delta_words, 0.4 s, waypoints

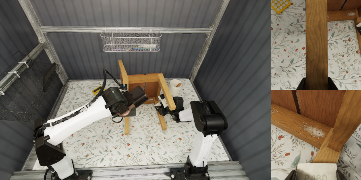R 186 763 562, -52 50 69, 79 -1 61, 54. L -43 543 373, -2 83 55, 100 0 4, 28. Camera 805, 1 73 68, 100 -2 0

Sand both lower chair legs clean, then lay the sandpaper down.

R right 12 down 20 near 84 tipnear 6 cw 1 tipright 1 close 4 L right 1 down 3 tipaway 0 close 9
